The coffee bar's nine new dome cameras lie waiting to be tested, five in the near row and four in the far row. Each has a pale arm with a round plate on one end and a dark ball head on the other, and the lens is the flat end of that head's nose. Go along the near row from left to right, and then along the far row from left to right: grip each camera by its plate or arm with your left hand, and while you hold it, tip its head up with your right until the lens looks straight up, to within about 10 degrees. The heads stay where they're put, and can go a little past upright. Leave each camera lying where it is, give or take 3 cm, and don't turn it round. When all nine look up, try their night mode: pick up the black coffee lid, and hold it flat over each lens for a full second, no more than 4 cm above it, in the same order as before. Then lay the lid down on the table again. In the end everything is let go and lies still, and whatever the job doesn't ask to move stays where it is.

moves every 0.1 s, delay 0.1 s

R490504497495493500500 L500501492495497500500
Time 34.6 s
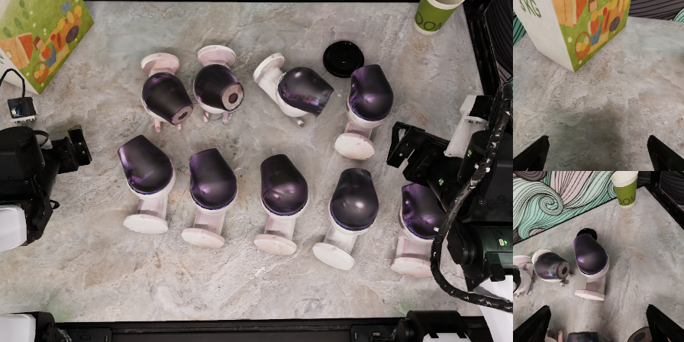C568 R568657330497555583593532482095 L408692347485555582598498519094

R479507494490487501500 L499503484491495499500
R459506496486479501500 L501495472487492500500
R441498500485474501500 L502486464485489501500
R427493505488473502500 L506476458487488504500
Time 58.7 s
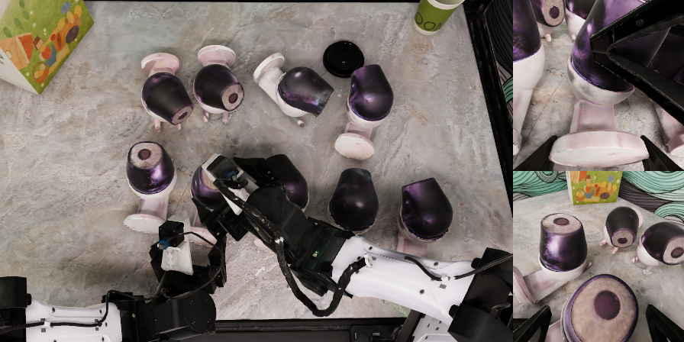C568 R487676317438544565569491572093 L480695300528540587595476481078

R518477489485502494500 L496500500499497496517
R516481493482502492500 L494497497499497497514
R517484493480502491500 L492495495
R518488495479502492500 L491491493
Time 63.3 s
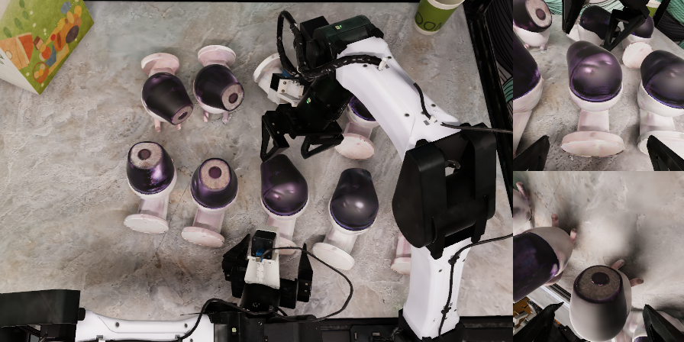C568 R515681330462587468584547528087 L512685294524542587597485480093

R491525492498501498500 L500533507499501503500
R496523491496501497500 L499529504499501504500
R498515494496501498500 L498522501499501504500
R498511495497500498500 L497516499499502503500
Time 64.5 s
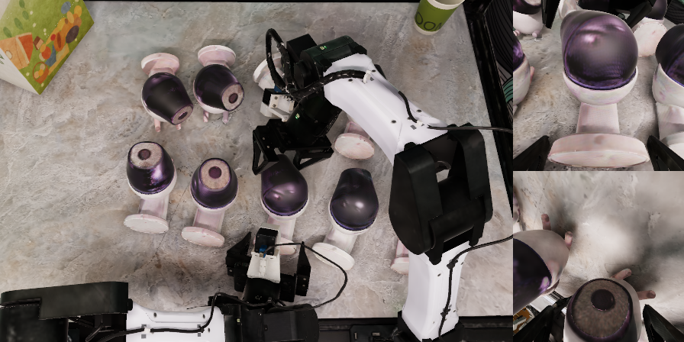C568 R512687326464587467585545526087 L512695297523543587597488480093

R501505499
R501504500
hold
hold
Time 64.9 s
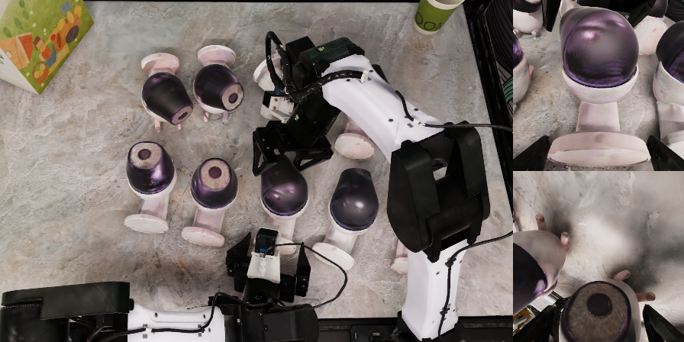C568 R512689326464587466586545525087 L513695297524544587597488480093

hold
hold
R499500504502499500461 L500500500501500500467
R498501508504499500461 L500500500500500500467
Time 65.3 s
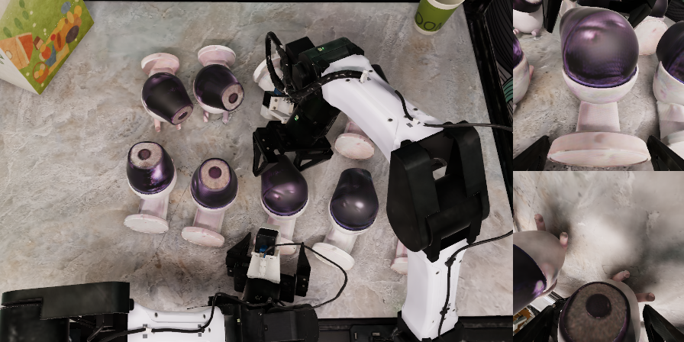C568 R513689326464587466586545525069 L512695297524544587597488480078

R493493517517498505480 L500500500501500500482
R490485527531497509484 L500500500500499500483
R489474528547495514484 L500500501500499500483
R486465530559493519484
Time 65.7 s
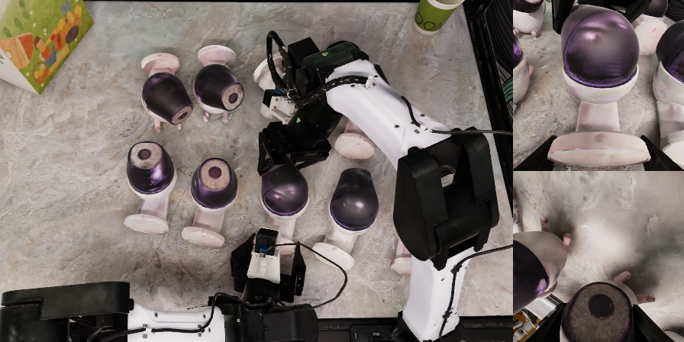C568 R512687326461589474584545530066 L513695297524544587597488480078

R488464522561492520490
R491464515558491520490
R495475507544492516490
R498484500531494512490
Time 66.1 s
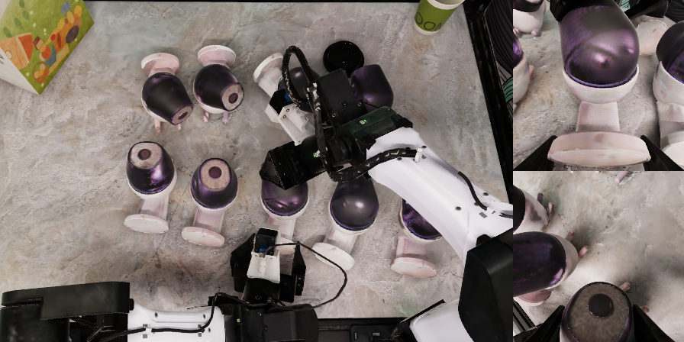C568 R512682325446583514574538555066 L513695297524544587597488480078

R499492499517496506490
R501497497508497502490
R503503492501497498490
R505508486497496496490
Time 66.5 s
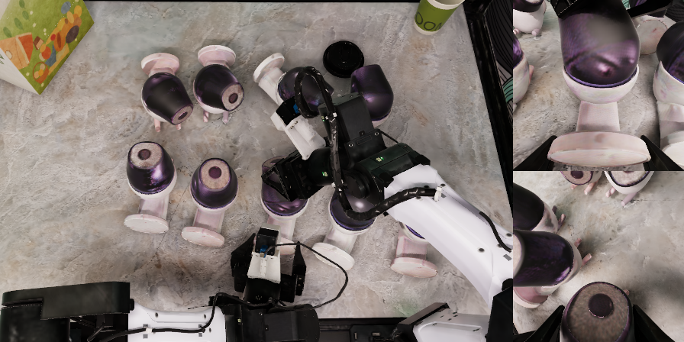C568 R512680324441576526570534562066 L513695297523544587597488480078

R510511479483492490518
R514514473470488484519
R512508476465482481514
R507494484468478485500
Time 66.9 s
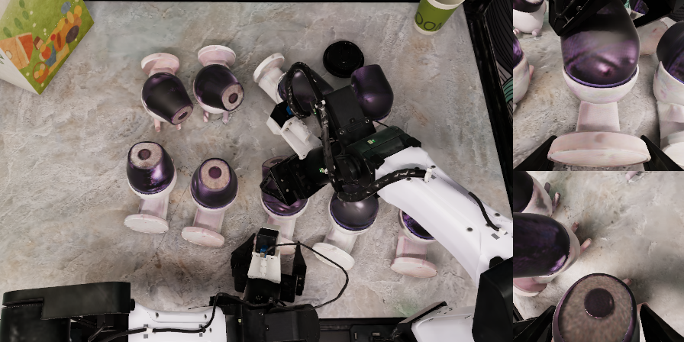C568 R514685321451587503570537560083 L513695297523544587597488480078

R502485494479481491500
R498484499486484495500
R498488497493490499500
R497489501498495502500
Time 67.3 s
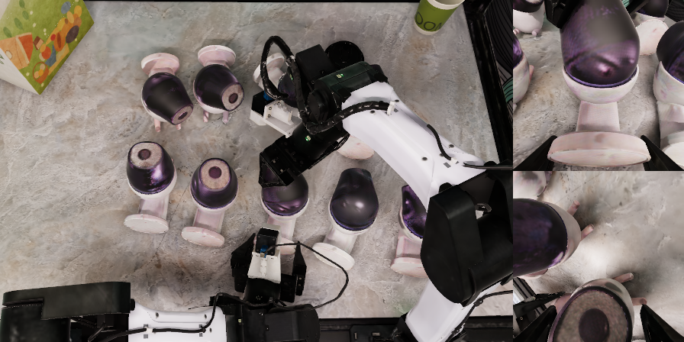C568 R513683324460590483565541564083 L513695297523544587597488480078

R499491500500498503500
R498491501501499504500
R495489507504498505466
R492488511507498506466
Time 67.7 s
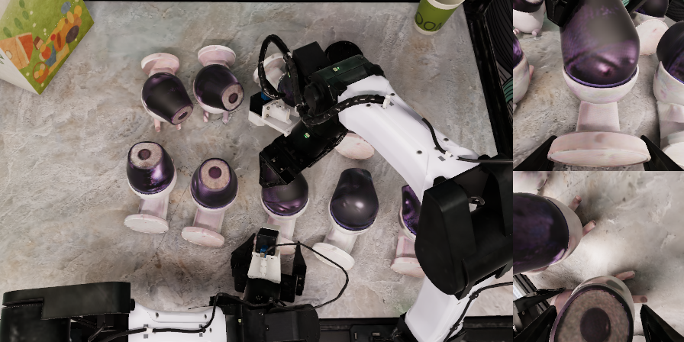C568 R513683323461590480564542564076 L513695297523544587597488480078

R490480518522495511481
R487470524536493517481
R489460522554489526481
R489451520565487532490
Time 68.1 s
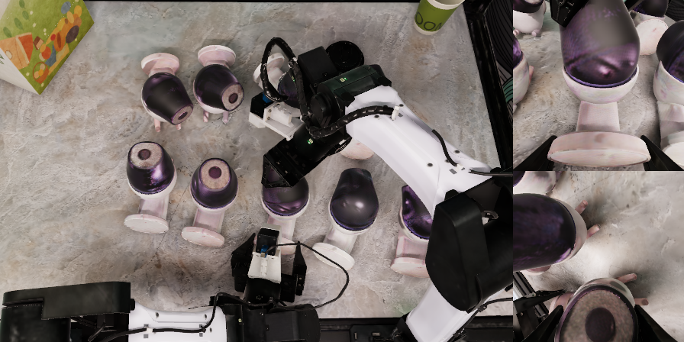C568 R512682322456589490560538571069 L513695297523544587597489480078

R493454510566485534490
R497458502561485533490
R501474495543489525490
R505489489526493517490
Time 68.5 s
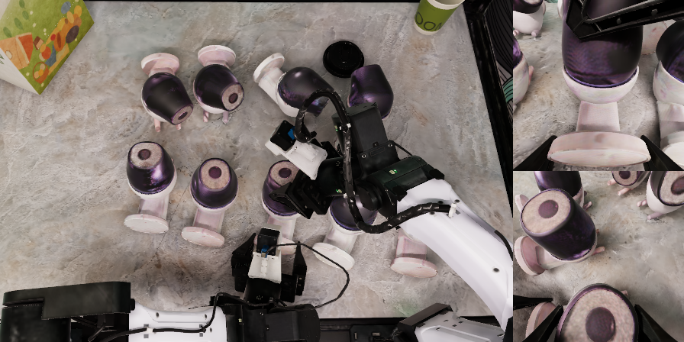C568 R514679318433569525544510589069 L513695297523544587597489479078

R502491494514495510490 L498500500
R500491496508496507490 L497500501
R500492497504497504490 L497500501
R500492497503498504490 L497500501
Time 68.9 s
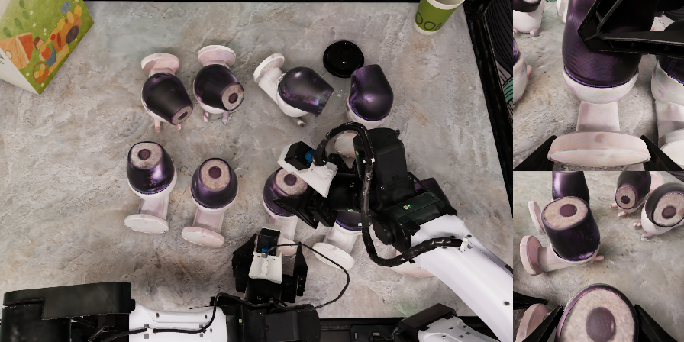C568 R515678316426558532540500592069 L513695297524544587597488479078

R500492498502498503490 L497500500
R500492498502498503490 L498500500
R500492498501498503490 L498500501
R500492498501499503490 L498500501
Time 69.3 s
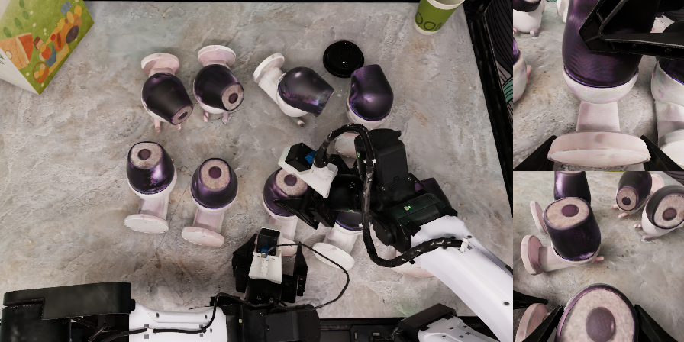C568 R515678316425558532539499592069 L513695297524544587597488479078

R500492498 L498500501
R499493499 L497500501
R498493500 L496500502
R497493501 L496501502
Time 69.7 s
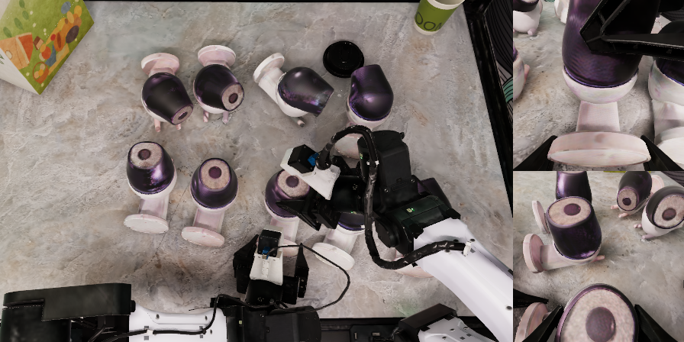C568 R516678316425557532539498592069 L514695296525544587597487479078

R497494501 L496501502
R497494501 L496501502
R497494501 L496501502
R497494501 L496501502
R497494501 L496501502
R497494501 L496501502
R497494501 L496501502
R497494501 L496501502
R497494501 L496501502
R497495501 L496501502
R498495501 L496501502
R498495501 L496501502
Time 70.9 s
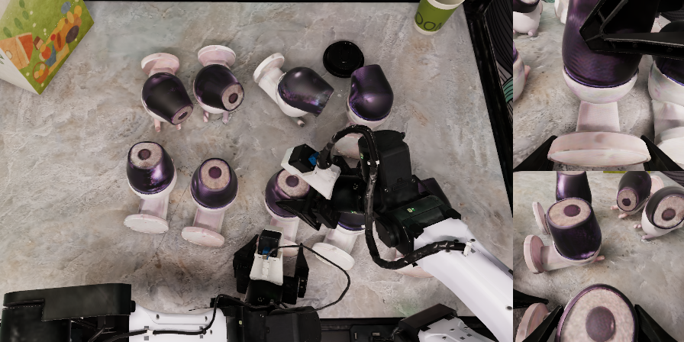C568 R516678316424557532539499592069 L514695296525543587597488479078

R498496500 L496501502
R499497500 L497502502
R499498500 L497502502
R499498500 L497503502
